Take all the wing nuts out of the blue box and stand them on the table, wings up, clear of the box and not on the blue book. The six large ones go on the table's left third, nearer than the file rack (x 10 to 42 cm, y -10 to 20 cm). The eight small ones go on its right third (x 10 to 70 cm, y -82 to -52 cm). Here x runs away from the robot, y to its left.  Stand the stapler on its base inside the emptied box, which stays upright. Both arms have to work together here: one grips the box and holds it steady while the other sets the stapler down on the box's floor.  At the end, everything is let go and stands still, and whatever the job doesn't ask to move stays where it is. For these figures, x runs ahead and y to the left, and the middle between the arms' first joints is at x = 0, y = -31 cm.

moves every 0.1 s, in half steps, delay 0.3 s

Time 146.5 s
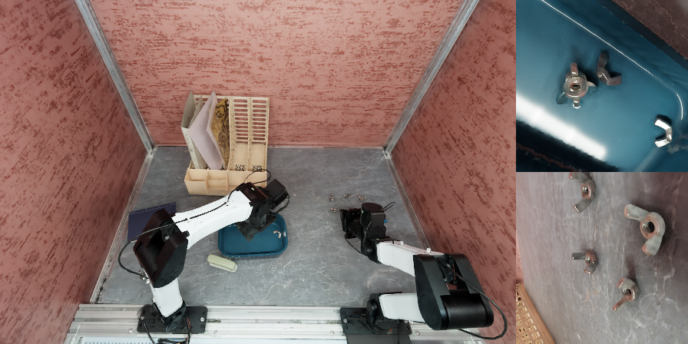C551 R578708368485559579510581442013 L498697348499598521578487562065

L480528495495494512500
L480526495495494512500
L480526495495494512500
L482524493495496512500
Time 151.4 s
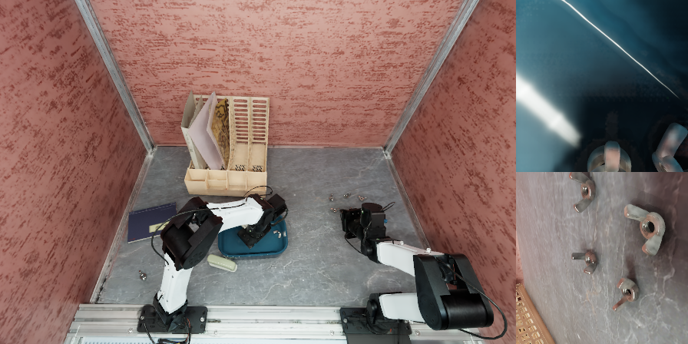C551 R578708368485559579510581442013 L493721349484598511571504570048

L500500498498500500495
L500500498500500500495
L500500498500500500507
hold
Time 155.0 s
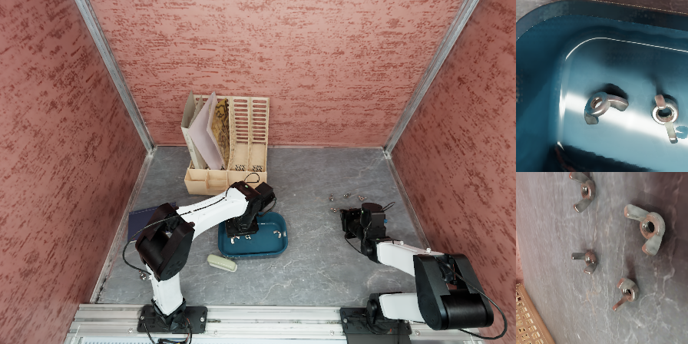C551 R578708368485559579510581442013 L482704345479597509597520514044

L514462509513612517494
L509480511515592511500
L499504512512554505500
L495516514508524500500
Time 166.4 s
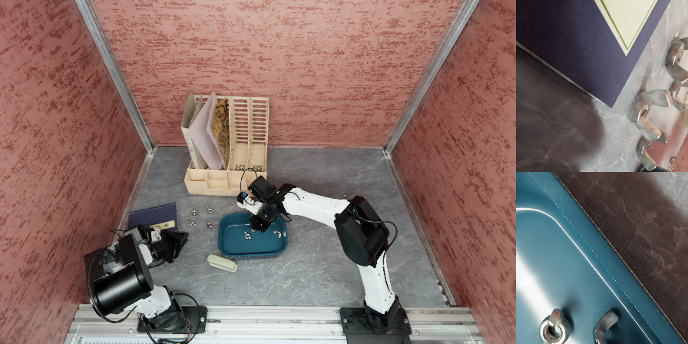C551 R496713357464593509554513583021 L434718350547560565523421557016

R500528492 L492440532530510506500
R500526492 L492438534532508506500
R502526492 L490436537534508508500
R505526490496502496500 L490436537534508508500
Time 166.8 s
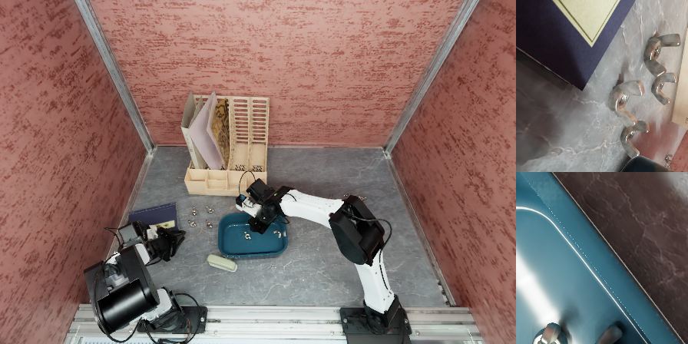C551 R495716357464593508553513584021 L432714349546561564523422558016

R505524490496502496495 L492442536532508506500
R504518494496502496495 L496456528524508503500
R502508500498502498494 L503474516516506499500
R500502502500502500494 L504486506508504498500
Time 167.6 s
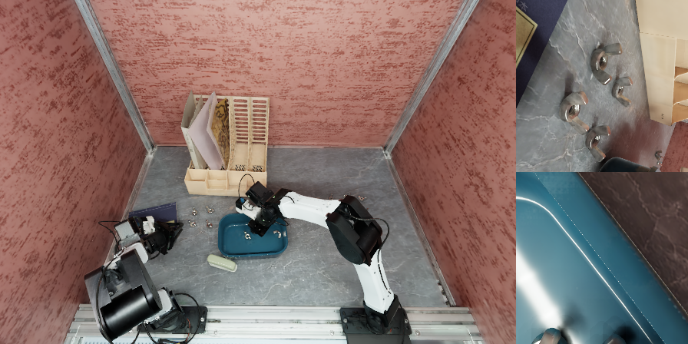C551 R495719356465593507553514584011 L431706354547553571527415545016

R506504498498500496495
R506502498498500498495
R506502498498500498495
R506502498498500498507
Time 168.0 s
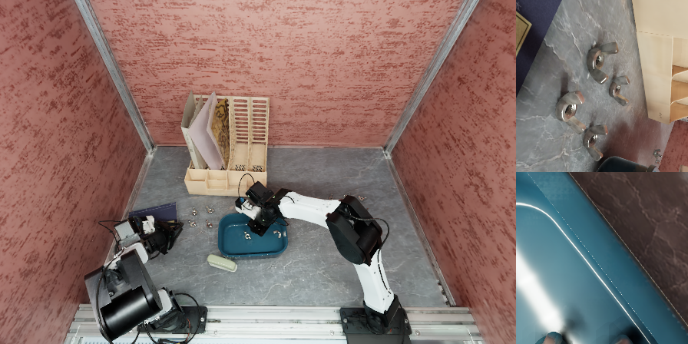C551 R494719356464593507553514583006 L431706354547552571527415545016

R504502498
hold
hold
hold
hold
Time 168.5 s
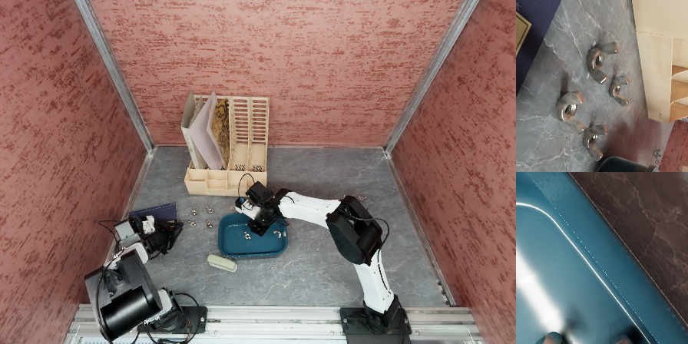C551 R494719356464593507553514583006 L431706354547552571527415545016

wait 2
R506488494498500496500 L500506496496498500500
R511476489496500494500 L498510494492496500500
R517456487494500492500 L505512486482492501531
R519438489496500494500 L513516479472490504531
R530396506506500494500 L532506472461486516516
R541358518516502495500 L546498467452484527500
R578346565537508482500 L560480467450484541500
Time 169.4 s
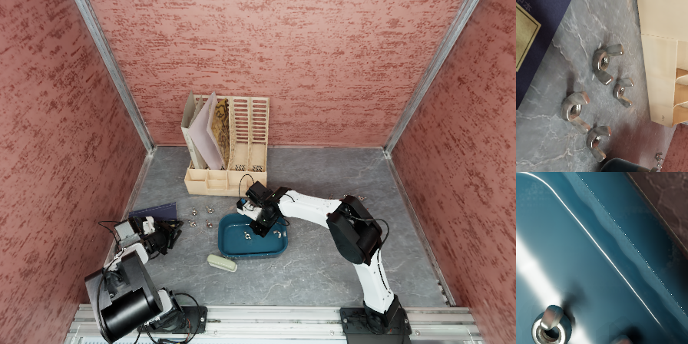C551 R498719354471596502554515583006 L431706353545555570527417548038

R614350607556516469500 L562470470449480551500
R643388628563524458500 L570474468453482557500
R659424631561528447500 L570480466454484561500
R661448626557530441500 L570492464458486566500
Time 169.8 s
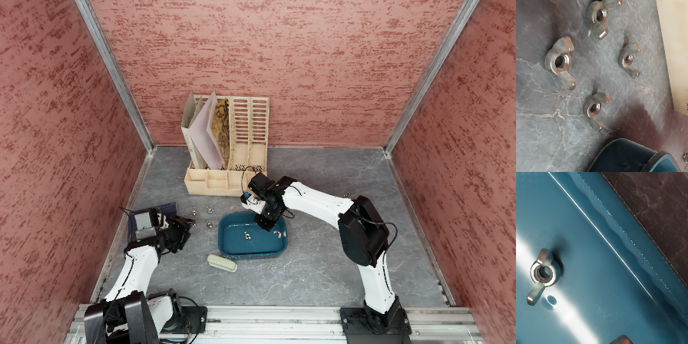C551 R505706357480598507558506582006 L444701351537571560541429558046

R659454625556532439500 L572498466460490572500
R655464627554534437500 L576504468466496574500
R655476627552538435500 L578504470470500576500
R653490627550540433500 L577516476478504569500
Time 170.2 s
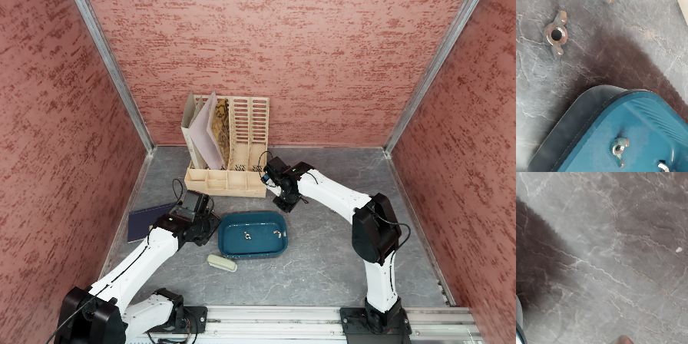C551 R529699374510595531565470570006 L466694348521588543562454563046

R651492625550540435500 L577524482484508563500
R641502624550540439500 L548542493489506549500
R633512622547538443500 L526552505494504538500
R595536598540530460500 L488550505496500528500
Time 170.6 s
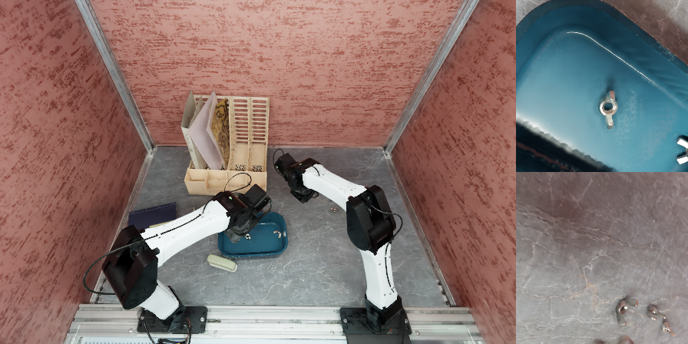C551 R554702390547579540560438551006 L489694345497595530578483561046

R562554572534520474500 L472540506497498522500
R528542544527510488500 L472524504499498516500
R504526532524504497500 L472520502499498516500
R496506526522502499500 L470520500499498516500
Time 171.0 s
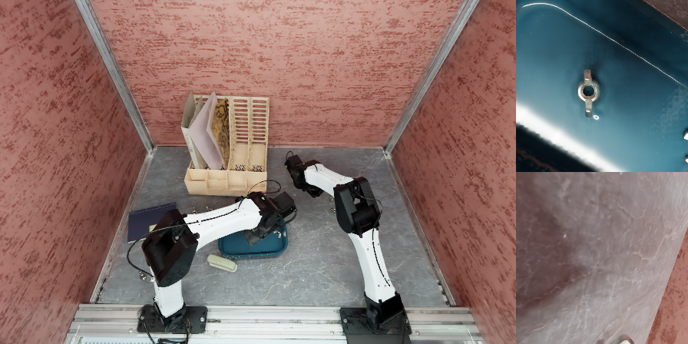C551 R574714405573558536547419535006 L497701345486595526582496557046

R497514516516502501500 L472518500499498516500
R500514508512502501500 L470518500499498516500
R498512506510502503500 L472518500499498516500
R496512504508502504500 L474516498497498516500
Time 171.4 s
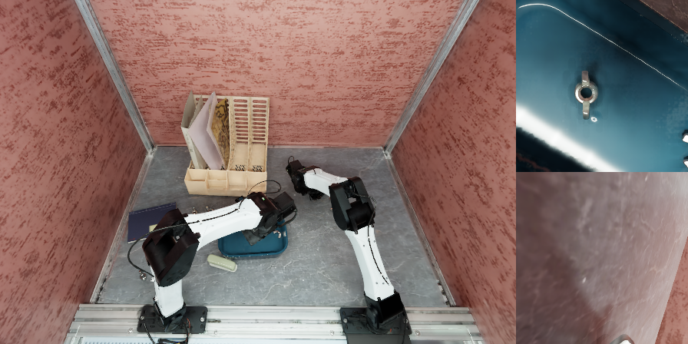C551 R577720408576553537544415530006 L497701345487595527582495557046

R496512504506502504500 L480512497497500512500
R496512504506502504500 L486506497498500508500
R496512504506500504500 L492500498
R494512504504500506500
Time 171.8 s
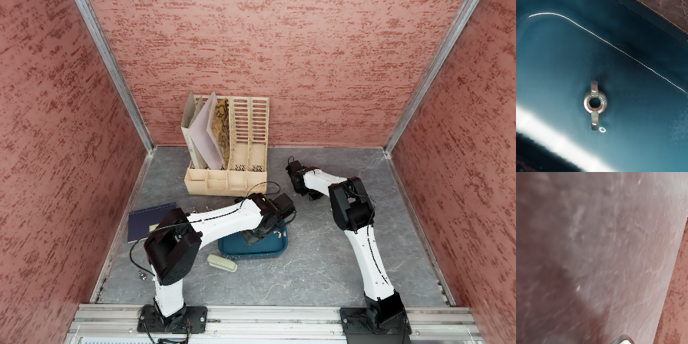C551 R577720408577551538543414528006 L495703346482595527581499558046

R496512502504500506500
R496510500
R496510500
R496510498
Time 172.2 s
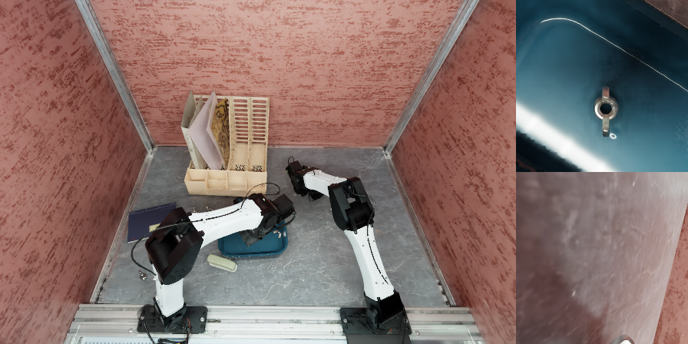C551 R577720408578550539543413525006 L494704345479594526581501558046

R496510498
R496508498
R496508496
R496508496
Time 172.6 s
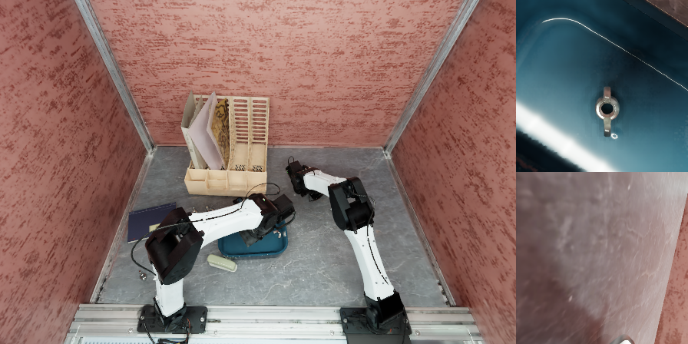C551 R577720409578549540543413523006 L493704345479594526581502558046

R496508496
R496508496
R496508496496498504500
R498504494496500504514 L507518510502498496495
R498500492494500504508 L511538521504498492495
R491496485494502502500 L504558526504498494494
R477502475492502504500 L497570524502500496494
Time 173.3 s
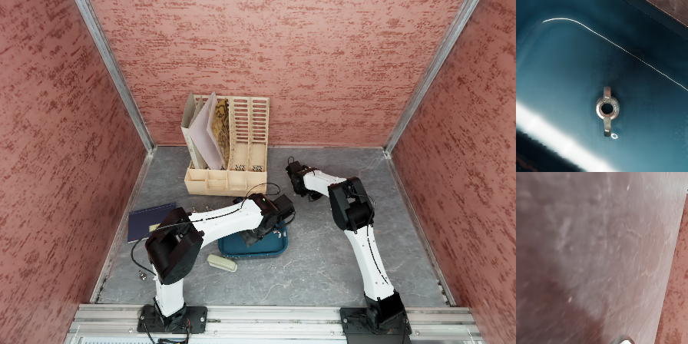C551 R577720409578549540543413523008 L493704345479594526581502558045

R468484468490500501500 L497562520
R458472462486498497500 L499550518502502496500
R462442470488498497500 L503538516
R469414478492498496500 L503536514
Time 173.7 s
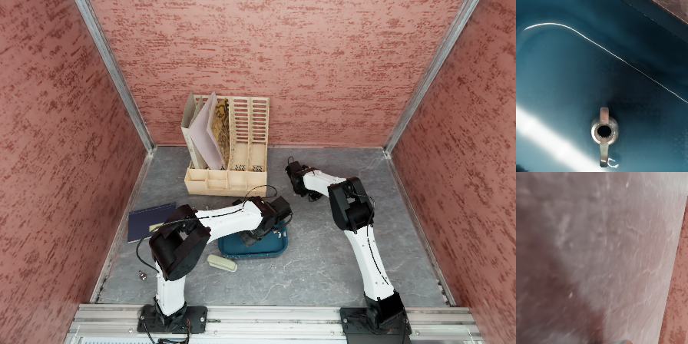C551 R576720408577550539545413522013 L492712348479594526580501560037

R484404495502500494500 L497536510500502498500
R496398508510500493500 L492534506500500500500
R503406512515500491500 L496524504
R505412514515500491500 L500516502
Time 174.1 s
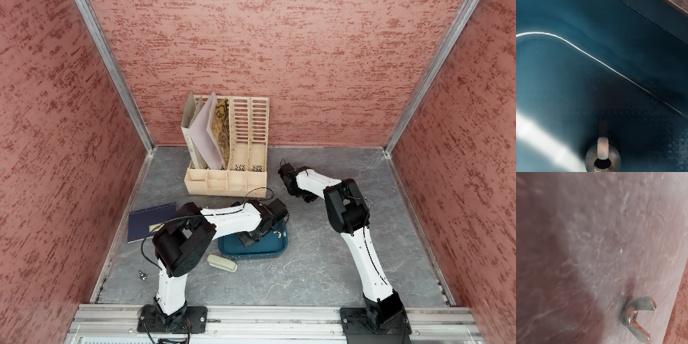C551 R569719403574556536548417530013 L491718350479594526580501560036

R505412514517500491500 L504508502
R505412516517500491500 L502508500
R505414516517500491500 L500508500
R505414518519500491500 L500508500
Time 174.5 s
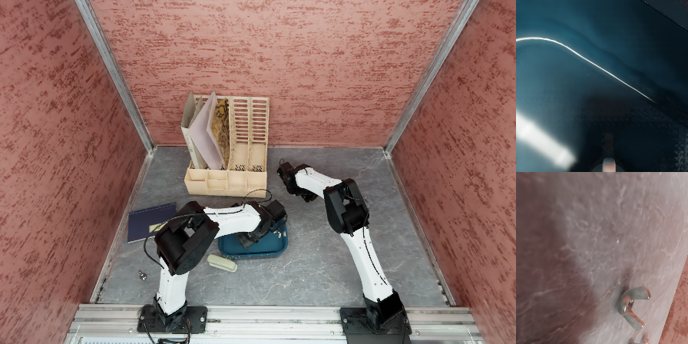C551 R568718402574557535548418531013 L490720350479594526580501560036

R505420516519500491500 L500506500500502500495
R505432512515500491500 L500504500500502500495
R506456508511500491500 L500502500500502500494
R506484504504500492500 L500502500498500500494
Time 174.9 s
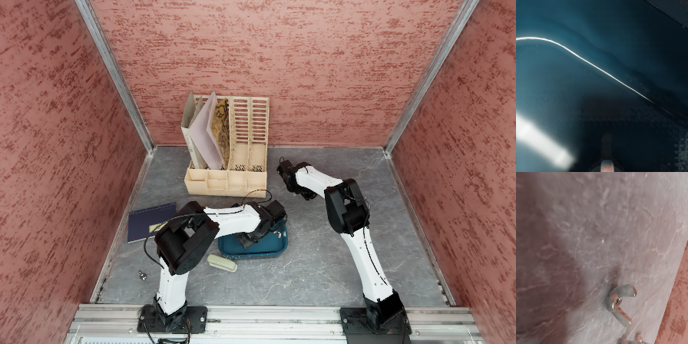C551 R568714403574557536549418530013 L490721350479594526580501560035

R504504498500500494500 L500500500498500500494
R502510498 L500500498498500500494
R502512498 L500500498498500500494
R500512498 L500500498498500500494
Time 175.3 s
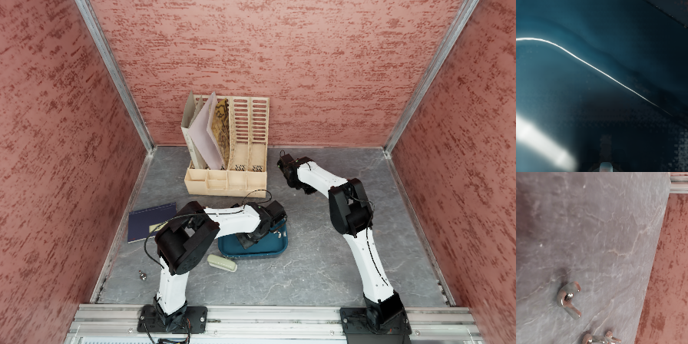C551 R568706405576552539546415524013 L490721350479594527580501559027

R500514498 L502500498498500500494
R500512498 L502500498498500500495
R500512498 L502500498500500500495
R500512498 L502500498498500500507
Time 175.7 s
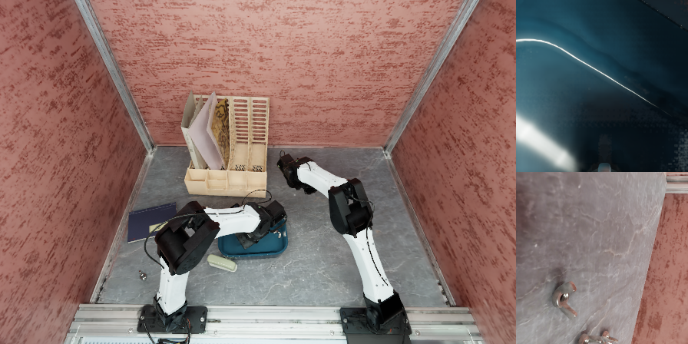C551 R568705405576551540545414524013 L490721350479594527581501559022

R500512498
R500510498
R500510500
R500508500
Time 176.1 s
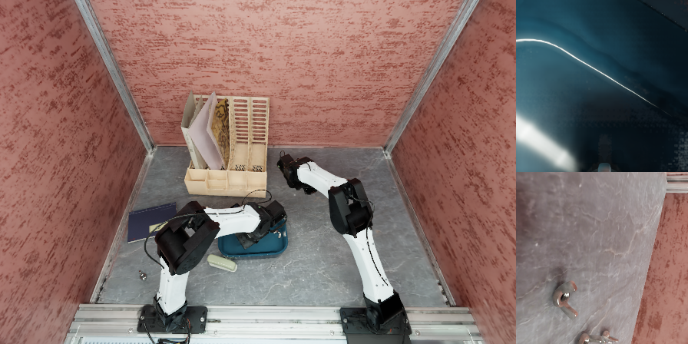C551 R569706405576551539545414524013 L490721350479594527581501559022

R498508500
R498508500
R500506500
R498506500
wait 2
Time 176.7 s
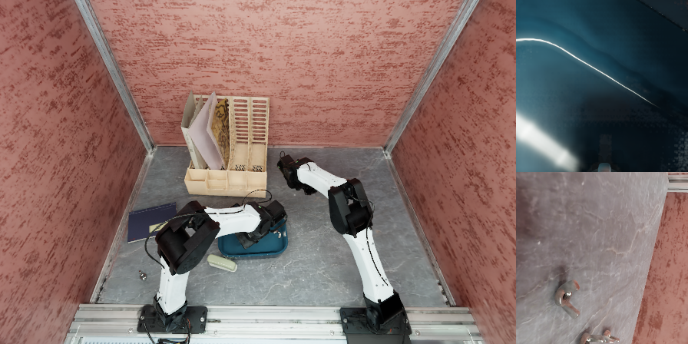C551 R569706405576551539545414524013 L490721350479594526580501559022

hold
hold
hold
L494486496498500502500
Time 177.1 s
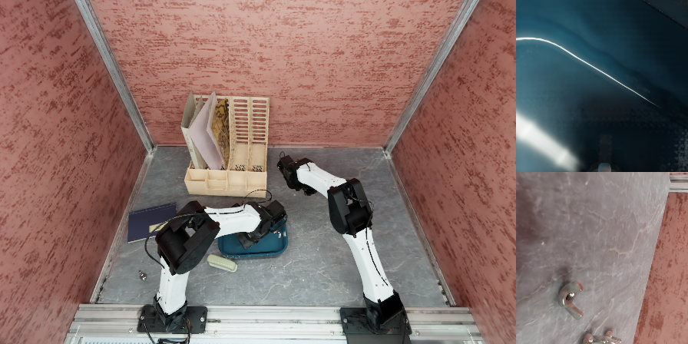C551 R569707405576551539545414524013 L490721350479594526580501559022

L489470489496500506500
R498500502498498502500 L485450485496498508500
R496502504 L485430485498498508500
R478504495493488512519 L491390485502502504500
R461506484487478519519 L495354486506506500500
R425496450472460530509 L454354497512510495500
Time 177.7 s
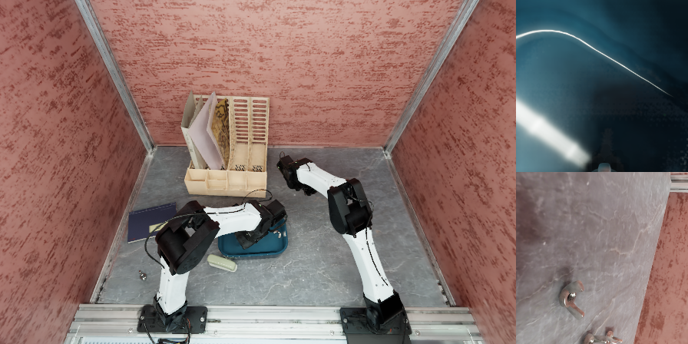C551 R568707405576552539546414525013 L489719348476595521580507559022

R394466428466444542500 L410376505515516491500
R373436407459434548500 L353430506510518495500
R366432392451428549500 L327472510508516500500
R371444380440426541500 L329508514512518501500
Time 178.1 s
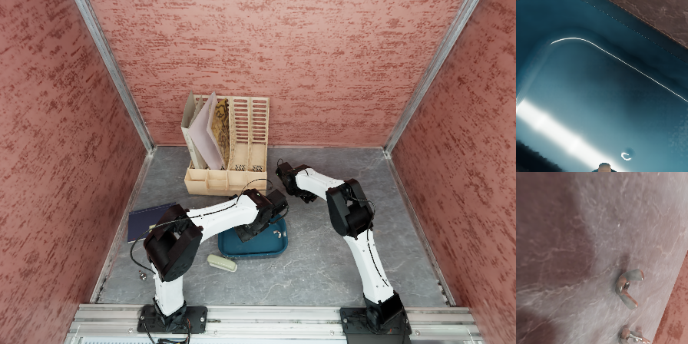C551 R563714397568562538548422541032 L488703348480595523582503557022

R381460367430424530500 L344522523516522499500
R392466356423422520500 L362542530522516497500
R398458354421422513500 L378556537524512497500
R395444368427424510500 L422568532522508499500
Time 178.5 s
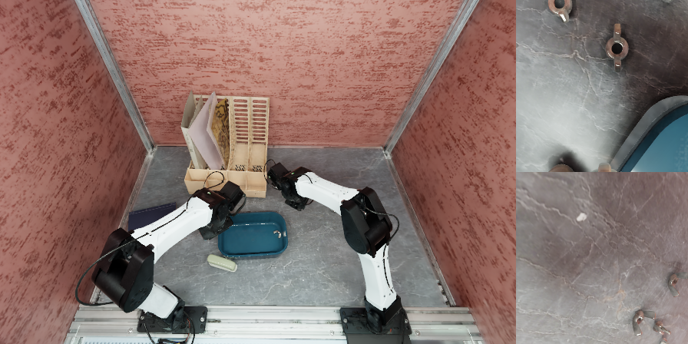C551 R543706382538583540543446572032 L458700346480596522582504557022

R395444378432426504500 L456570530520506501500
R413478405446438499500 L487552523516506501500
R434512426456448493500 L495542516510504503500
R479530453470470492500 L495518518512502503500
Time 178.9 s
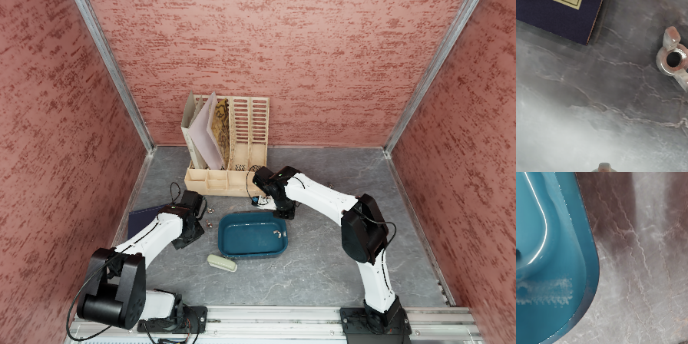C551 R523700363520596521513476596032 L437713344481596521581503559022

R501530478482486495500 L495502520514500503500
R515512491490494497500 L495492522514500503500
R512504497494496500500 L495492520514500503500
R508498500 L495492516512500503500
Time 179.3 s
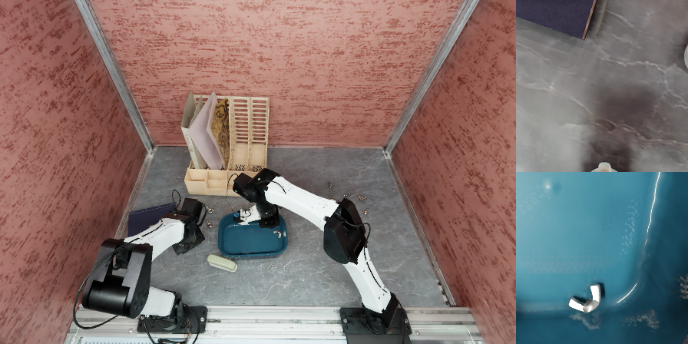C551 R511702354518598509490493599032 L437721343482596520582504557022

R506496500 L495492516512500503500
R506496498 L493492512510500503500
R506494498 L493490512508500502500
R506494498 L494490508506498502500
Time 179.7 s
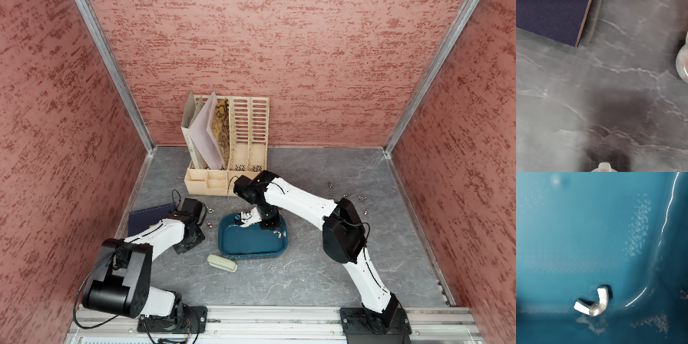C551 R512704353519598507489495599032 L437721344482596522583502556022

R504494498 L496494506
R502494496 L498496502
R500492496
R500492498
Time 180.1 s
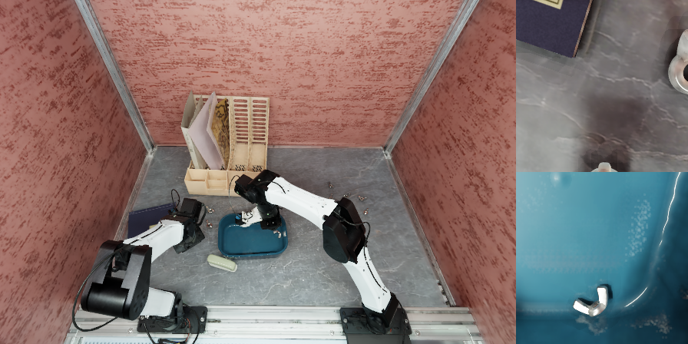C551 R512704354519598506488496599032 L436720345482595525583501556022

R500492498
R502492498
R492512506499504512495 L502504502502500500500
R483532511497508522495 L502508504
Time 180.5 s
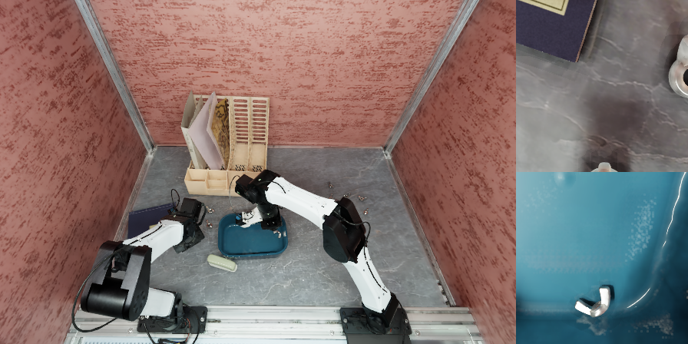C551 R512704353519598505488497599032 L436720346481595526582501557022

R487548515499510520494 L502512502
R491554520501508516500 L500514500
R493546518503504510500 L500516496
R493540516506502508500 L500514494
R491534514506500508500 L500514494
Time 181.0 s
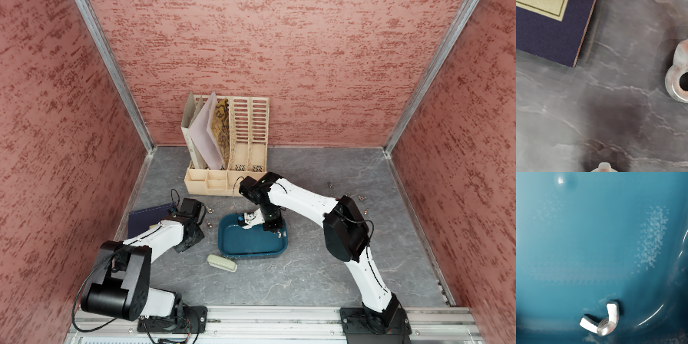C551 R514710353515599501491500600025 L436720346481594527582500557022

R493534512504500506500 L500512494
R495528510 L501510490494500502514
R498528508502500502500 L499510486490500501513
R498522506 L500494470486498501508
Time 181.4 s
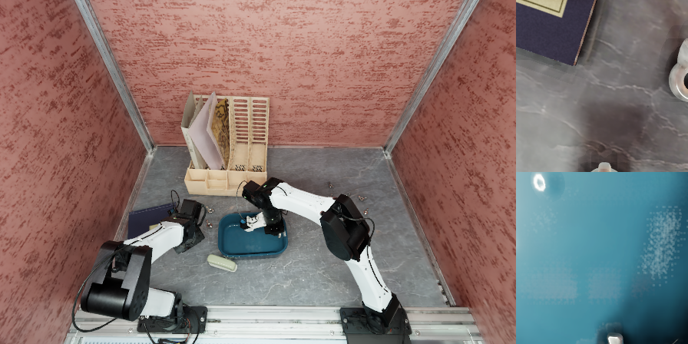C551 R515717353514599500492501600024 L436721346481594528582500557022

R494512508 L503478456482498503500
R494512508 L508442458486498501500
R496512508 L514410467494498502500
R496512508 L517412487502500500500
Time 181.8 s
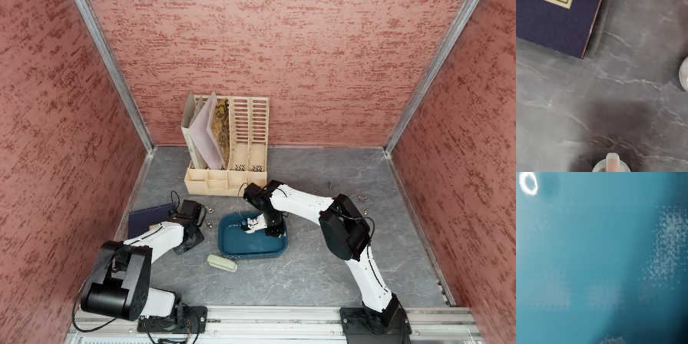C551 R515719353514599500492501600024 L435721344480595525582502557034

R496512508 L516432497504500498500
R496512506502502502495 L508470492
R498510504500502500495 L505490490494500500500
R500510502500502500494 L505498490494500500500
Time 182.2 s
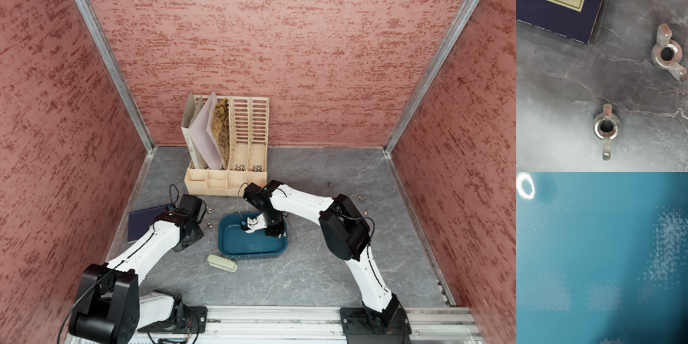C551 R515719354513599501492500600024 L438708343481594528582500557034

R502510500498502498494 L504496496
R502508498498500498494 L506496498
R502508498498500498494 L506496500
R502502498500500500495 L506496500
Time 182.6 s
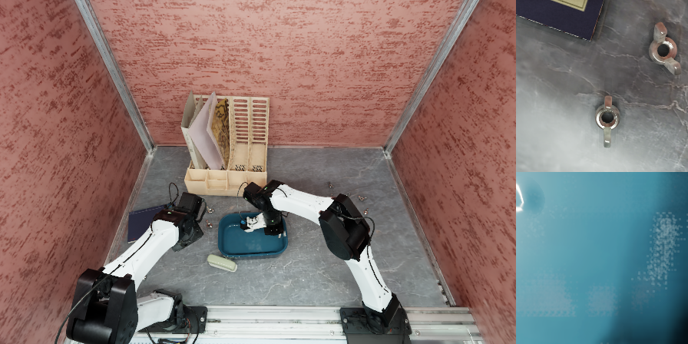C551 R514719354512599502492499600016 L438706342480594527582501557034

R500498498500500500495 L504498500
R500498498500500500495
R500498500500500500495
R500498498500500500507
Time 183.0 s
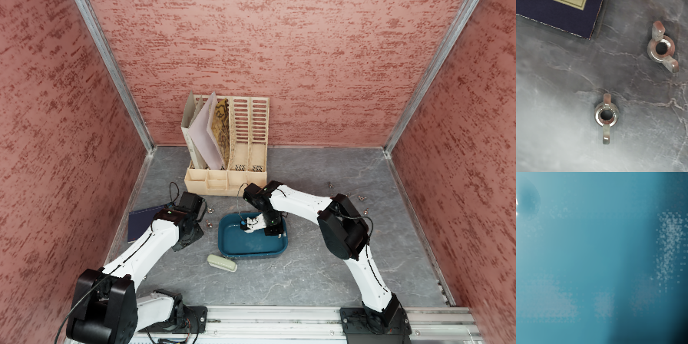C551 R515721354513599501492500600009 L438705342480594527582501557034

R500500498
R502500500
R500500500
R500498498
